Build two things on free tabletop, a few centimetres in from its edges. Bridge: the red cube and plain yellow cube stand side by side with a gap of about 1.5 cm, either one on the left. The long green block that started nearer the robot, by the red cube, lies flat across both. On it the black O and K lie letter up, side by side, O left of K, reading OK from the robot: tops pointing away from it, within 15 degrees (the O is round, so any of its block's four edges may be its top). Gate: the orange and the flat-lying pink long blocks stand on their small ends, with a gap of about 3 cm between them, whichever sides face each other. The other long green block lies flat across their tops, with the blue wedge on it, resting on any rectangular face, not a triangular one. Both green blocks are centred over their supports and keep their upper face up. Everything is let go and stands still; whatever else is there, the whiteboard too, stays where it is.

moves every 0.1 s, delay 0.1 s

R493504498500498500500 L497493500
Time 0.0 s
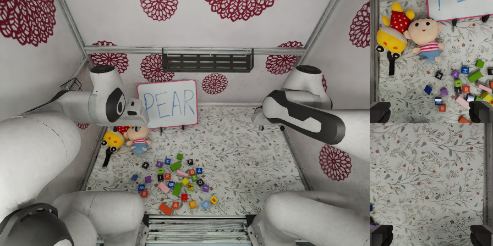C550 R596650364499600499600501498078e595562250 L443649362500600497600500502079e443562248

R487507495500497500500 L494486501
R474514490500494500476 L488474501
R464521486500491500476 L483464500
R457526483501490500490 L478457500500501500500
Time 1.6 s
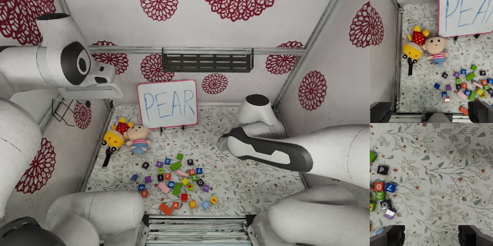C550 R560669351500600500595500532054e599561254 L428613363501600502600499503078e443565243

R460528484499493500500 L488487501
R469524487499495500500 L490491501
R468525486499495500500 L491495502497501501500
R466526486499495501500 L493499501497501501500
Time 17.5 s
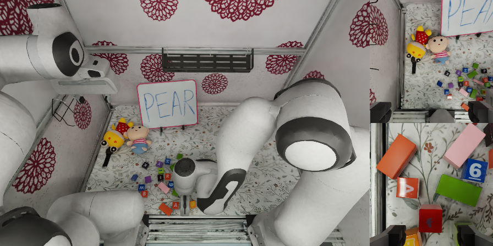C550 R504711314500600499500501600052e565566306 L425609363500600500600500502078e443564245

R499508500
R500506500
R500505500
R500503501
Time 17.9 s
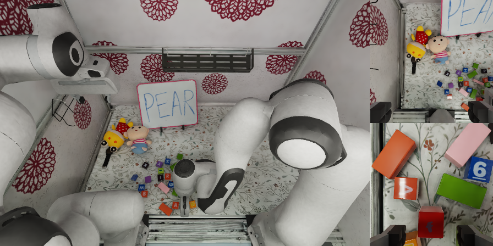C550 R504713314500600499500501600052e563567308 L425609363500600500600500502078e443564245

hold
hold
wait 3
R499502499
R499503499
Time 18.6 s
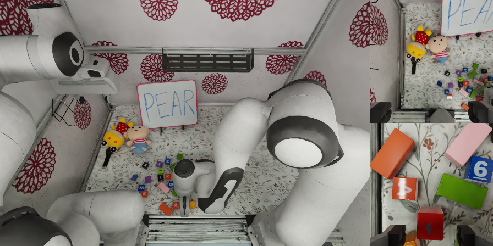C550 R504714314500600499500501600052e562568308 L425609363500600500600500502078e443564245

R499506498501501500500
R499507499
R499509499
R499509499
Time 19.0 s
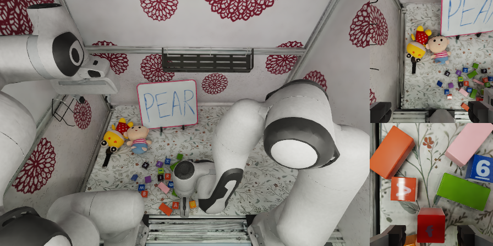C550 R504715314500600500500500600052e561569308 L425609363500600500600500502078e443564245

R499508500
R499506500
R498504500
R498502500
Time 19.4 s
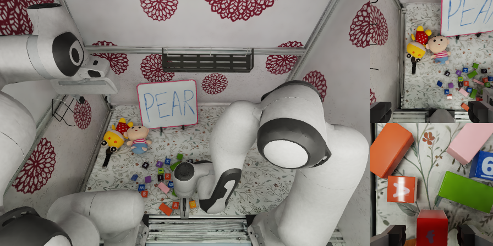C550 R504718314500600500501500600052e559570309 L425609363500600500600500502078e443564245

hold
hold
hold
hold
R500500500500501500469
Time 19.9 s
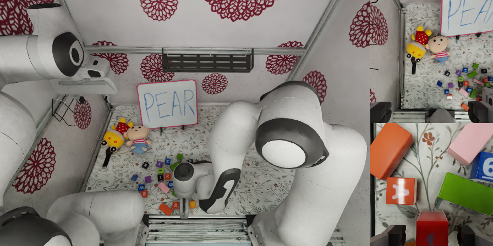C550 R503718314500600500501500600052e558570309 L425609363500600500600500502078e443564245

R500500500500501500469
R500500500500500500483
R501497500499500500492
R501497500499500500492
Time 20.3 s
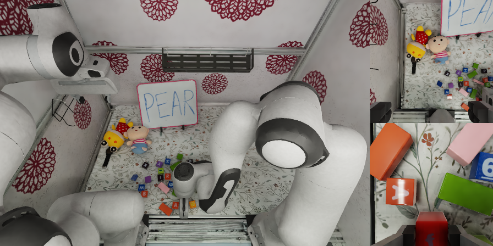C550 R503718314500600500501500600029e558570309 L425609363500600500600500502078e443564245

R501497500499500500492
R505494500
R508491499499500498490
R508484500
R509478500
R511467502
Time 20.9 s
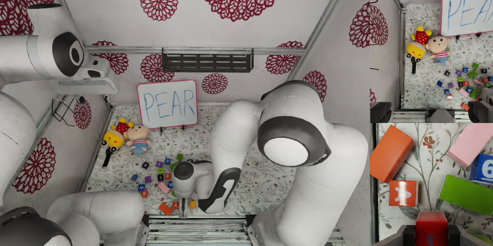C550 R503717313499600498503502600029e560570310 L425609363500600500600500502078e443564245

R514460504502498498490
R526459512502498498490
R537462520503498498490
R538472520503497497490
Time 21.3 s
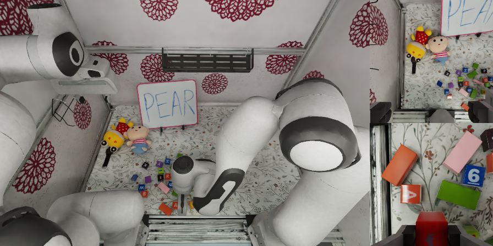C550 R503708314498600497503503600029e567565305 L425609363500600500600500502078e443564245

R544478523503497497490
R546482525503497497490
R546485525502498498490
R548486527502498498490
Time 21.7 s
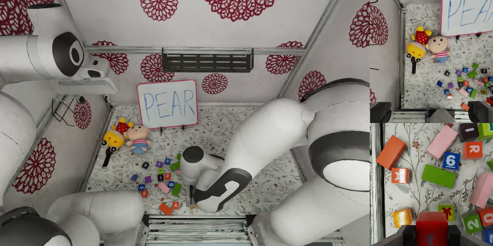C550 R511702322498600498503502600029e574560296 L425609363500600500600500502078e443564245

R549487528502498498490
R548488528502498498490
R549490530501498498490
R549491530
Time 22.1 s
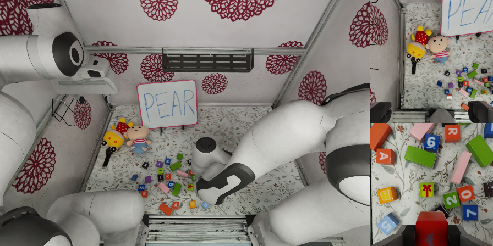C550 R522699330498600499503501600029e579558290 L425609363500600500600500502078e443564245

R548492528
R548494527
R548495526
R548496526
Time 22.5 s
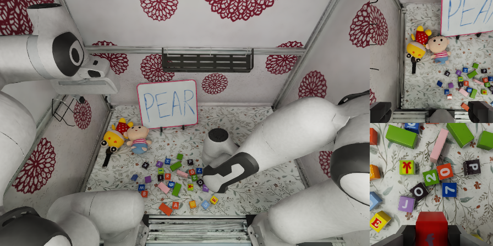C550 R534698340499600500503500600029e582557288 L425609363500600500600500502078e443564245

R548498526
R548500525
R547501525499497499490
R546506525500496499490
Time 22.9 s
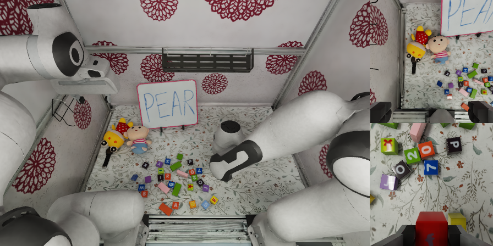C550 R546698349499600500504500600029e584557290 L425609363500600500600500502078e443564245

R545511524499496499490
R543515524499497499490
R534524519499497500490
R524529515499497500490
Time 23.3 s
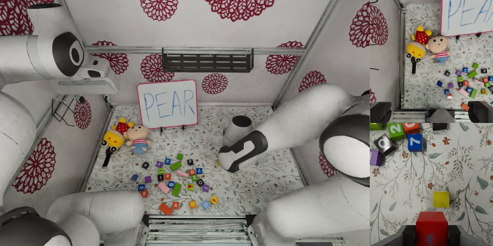C550 R558699357500600501503499600029e586558295 L425609363500600500600500502078e443564245

R515532510499497500490
R508525506
R503523503
R500519502
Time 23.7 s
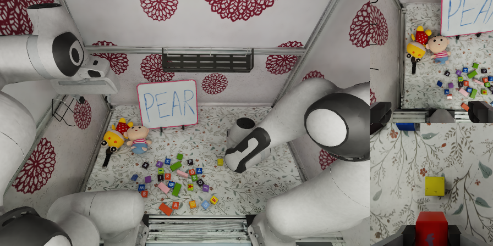C550 R563707360500600501500499600029e587560306 L425609363500600500600500502078e443564245

R500517502
R499514501
R499513500
R498512500
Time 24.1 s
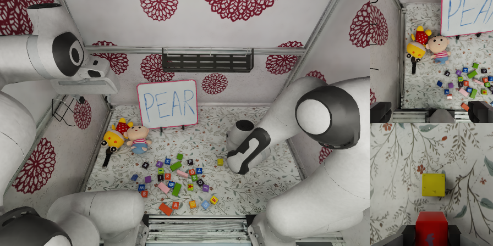C550 R564711360500600500500500600029e587563312 L425609363500600500600500502078e443564245

R498511500
R499510500
R499509500
R499507500
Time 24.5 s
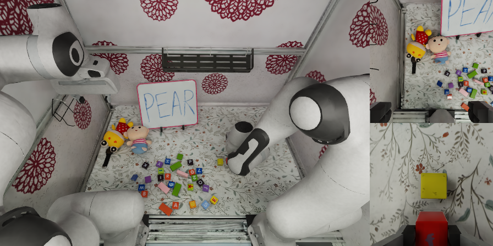C550 R564714360500600500500500600029e586564316 L425609363500600500600500502078e443564245

R499506500
R499504500
R499503500
hold
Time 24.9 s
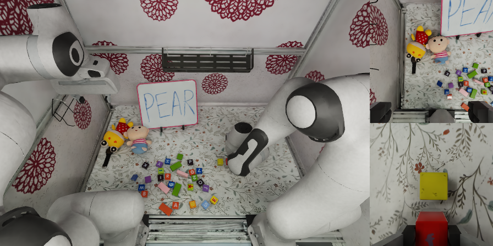C550 R563715360500600500500500600029e585565317 L425609363500600500600500502078e443564245

hold
hold
hold
hold
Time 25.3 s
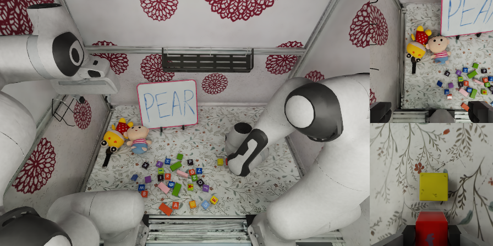C550 R563715360500600500500500600029e585565318 L425609363500600500600500502078e443564245

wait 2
R500501501
R499502502
R499502502
R499502501
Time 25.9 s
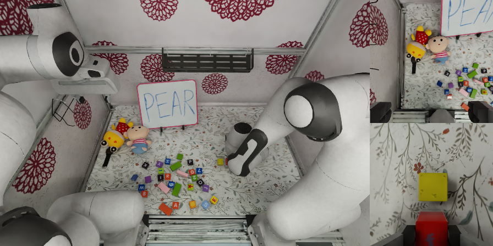C550 R563716360500600500500500600029e585566318 L425609363500600500600500502078e443564245

hold
hold
hold
hold
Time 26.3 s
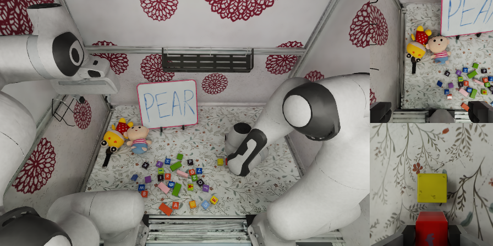C550 R563716361500600500500500600029e584566319 L425609363500600500600500502078e443564245

hold
R500501500
R500502500
R500502500
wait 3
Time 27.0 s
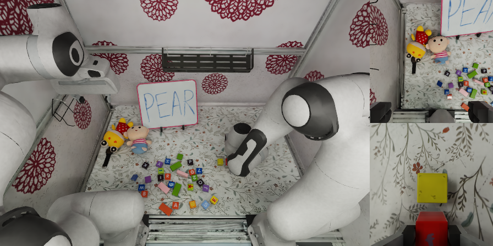C550 R563716361500600500500500600029e584566319 L425609363500600500600500502078e443564245

hold
hold
R500500500500500500531
R500500500500500500531
R500500500500500500524
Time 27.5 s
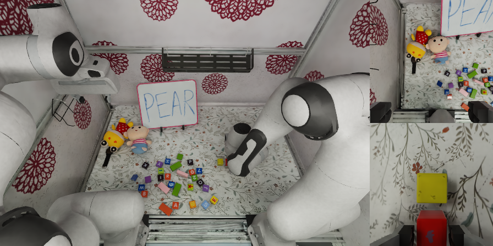C550 R563717361500600500500500600045e584566319 L425609363500600500600500502078e443564245

hold
hold
hold
hold
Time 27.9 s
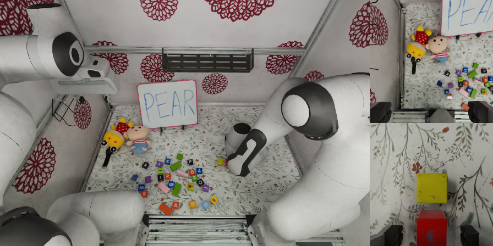C550 R563717361500600500500500600058e584566319 L425609363500600500600500502078e443564245

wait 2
R501497497499500500500
R503494494
R503486494
R503479495
R498471491498502499500
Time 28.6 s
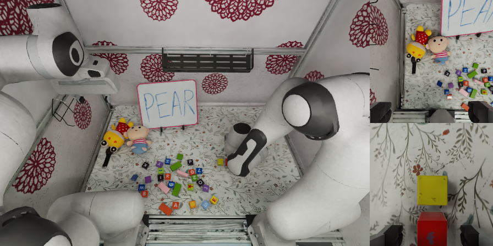C550 R562716361499600500500500600058e585566318 L425609363500600500600500502078e443564245

R494465488499502499500
R483467480499503498500
R476471474499503498500
R480479474499503498500
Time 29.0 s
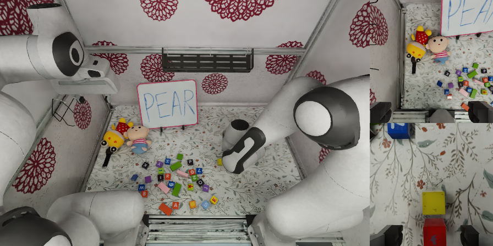C550 R557710359498600499504501600058e585562311 L425609363500600500600500502078e443564245

R476485473499505498517
R472488473500506498517
R467490472500507498509
R463491471499507499500
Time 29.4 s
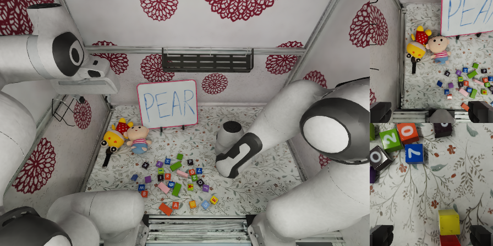C550 R547706353499600500508501600077e583561305 L425609363500600500600500502078e443564245

R462492472499507498500
R462493474499507498500
R473493482500506498500
R472495483500505498500
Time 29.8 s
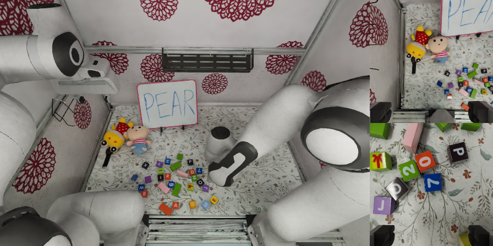C550 R534705346498600500514501599075e580560302 L425609363500600500600500502078e443564245

R470497483500506498500
R465499480499506498500
R472500483499505498500
R470502482498504498500
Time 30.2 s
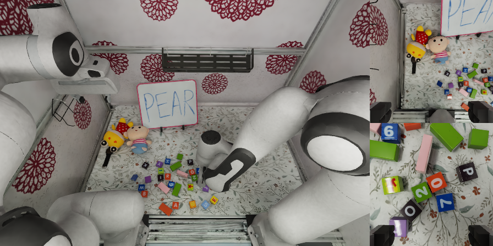C550 R524704341498600501520499598075e577561302 L425609363500600500600500502078e443564245

R468503481498505498500
R463504478498506497500
R471504482498505497500
R470505482498505497500
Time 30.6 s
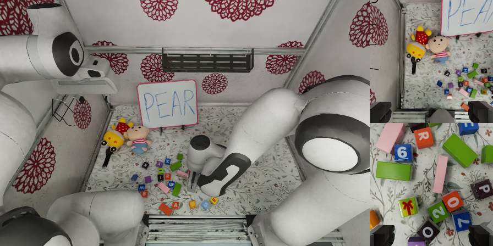C550 R514704335497600501525500597075e574562303 L425609363500600500600500502078e443564245

R468507483499505498500
R464508481499506498500
R472507485499504497500
R474510487499504497500
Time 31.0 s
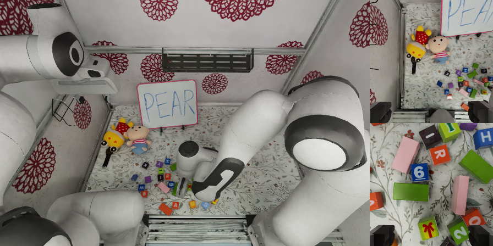C550 R504706329497600501529500596075e569564305 L425609363500600500600500502078e443564245

R477512490499504497500
R478513491499504497500
R483511493499503497500
R490514496499502497500
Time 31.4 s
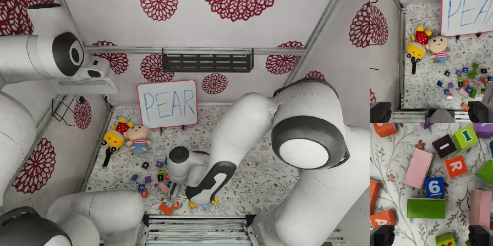C550 R496708325497600500533501594075e564567308 L425609363500600500600500502078e443564245

R495515500500502497500
R499515502
R499512502
R499510501
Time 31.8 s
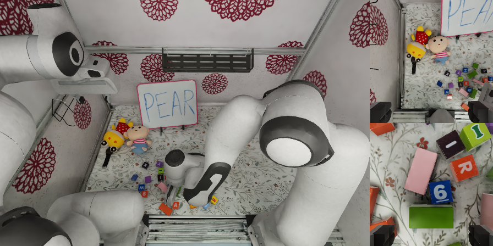C550 R495713324499600500535500594075e560570310 L425609363500600500600500502078e443564245

R498509501
R498508501
R498507501
R498506501
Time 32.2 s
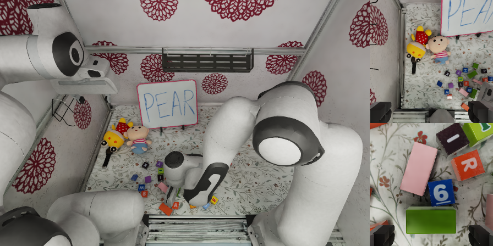C550 R495716324500600500535500594075e557572311 L425609363500600500600500502078e443564245

R499505501
R499504501
R499502501
R498501501
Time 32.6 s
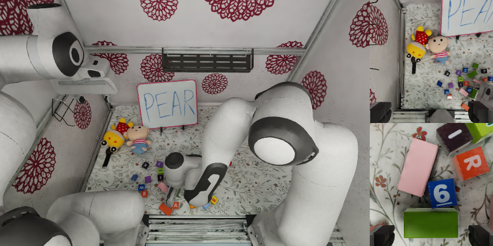C550 R495717324500600500535500594075e556573312 L425609363500600500600500502078e443564245

R498499501
R498499501
hold
hold
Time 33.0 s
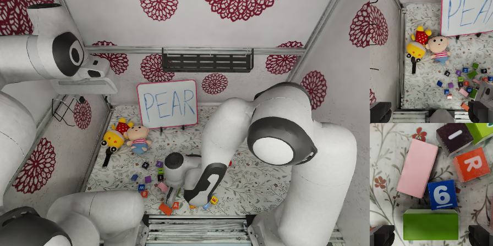C550 R494717324500600500535500594075e556573312 L425609363500600500600500502078e443564245

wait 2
R498500501
R495501502
R495501502
R497503501
R499503501
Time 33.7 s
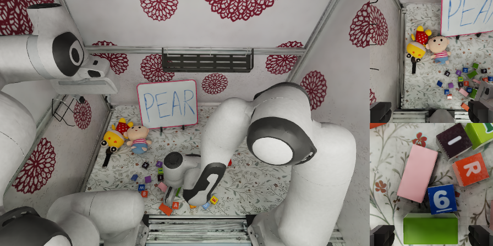C550 R493717324499600500535500594075e555573312 L425609363500600500600500502078e443564245

R500503500
R500502500
hold
hold
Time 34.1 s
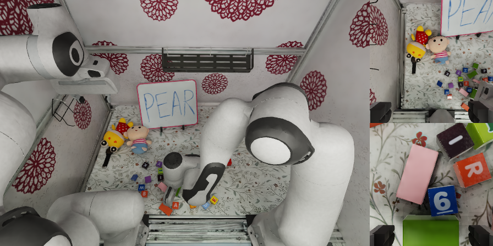C550 R493718325499600500535500594075e555574313 L425609363500600500600500502078e443564245

hold
R500503501
R500505501
R500508500
R500510500
R500509499
R499508499
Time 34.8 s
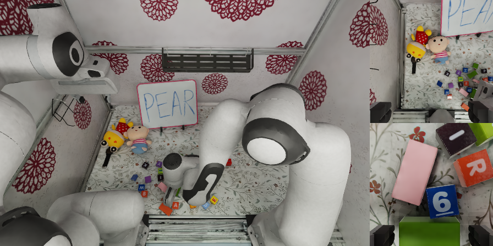C550 R493720325501600500535500594075e554575313 L425609363500600500600500502078e443564245

R498505500
R498503500
hold
hold
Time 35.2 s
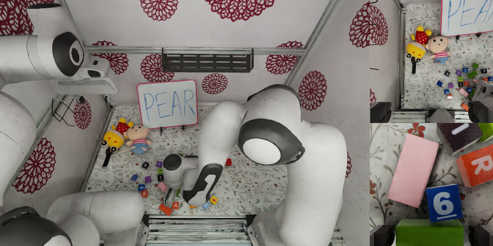C550 R493722325501600500535500594075e552576314 L425609363500600500600500502078e443564245

hold
hold
R499500500500500501477
R500500500500500501477
R500500500500500501489
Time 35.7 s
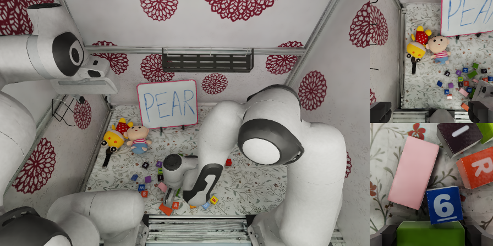C550 R493722325500600500535500594061e552576314 L425609363500600500600500502078e443564245

R501500499500500500492
R501500499500500500492
R501500499500500500492
R506496497499500499490
R511492495
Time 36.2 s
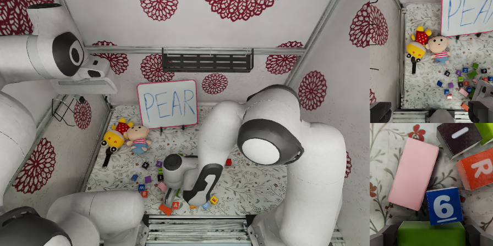C550 R493722325499600500535500594060e552576314 L425609363500600500600500502078e443564245

R511484496
R510477496
R513469500499504499490
R516463505500507498490
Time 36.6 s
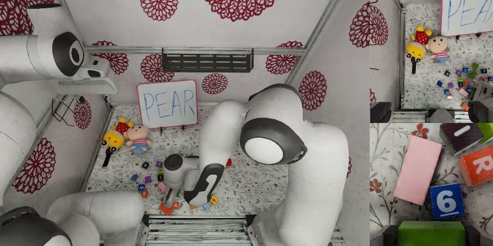C550 R493720324499600499536501593060e554575313 L425609363500600500600500502078e443564245

R527463511500511498490
R536465515500514498490
R545469520500518498490
R550472523500520498490
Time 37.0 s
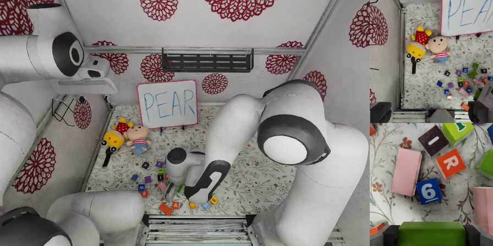C550 R497712327499600500548501588060e561570310 L425609363500600500600500502078e443564245

R542478517500515498490
R541480517500516498490
R542481517500517498490
R536483514500515499490
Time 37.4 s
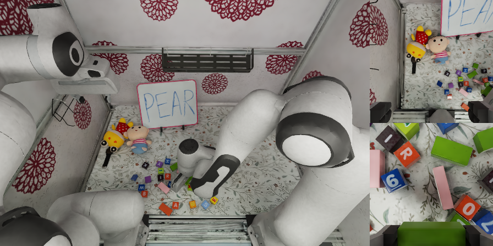C550 R508708334499600500564501577060e568565307 L425609363500600500600500502078e443564245

R539483517500517499490
R542484519500519499490
R538486516500516499490
R541486517500517499490
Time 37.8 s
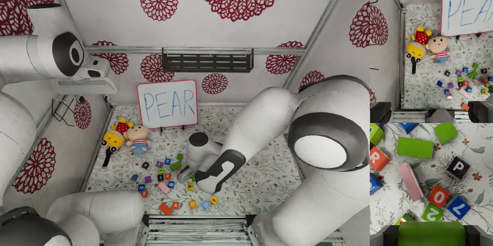C550 R517705340499600500576501564060e573562304 L425609363500600500600500502078e443564245

R544486517499518499490
R540487515499517499490
R544487516499518499490
R546488517499518499490
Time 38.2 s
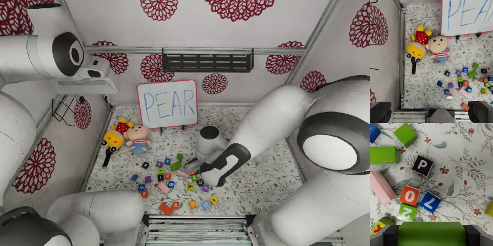C550 R527703346499600501587501549060e577561302 L425609363500600500600500502078e443564245

R542489514499516499490
R543490515499517499490
R545491516499519499490
R540492513499517499490
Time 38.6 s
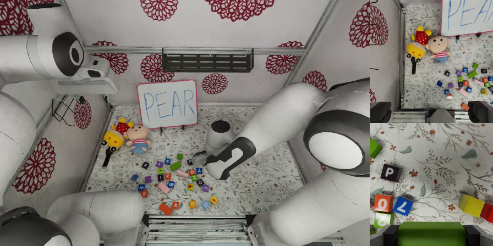C550 R538702353499600501594501534060e581560300 L425609363500600500600500502078e443564245

R542495514499519499490
R543497515498520499490
R538498512498518499490
R533505510498517499490
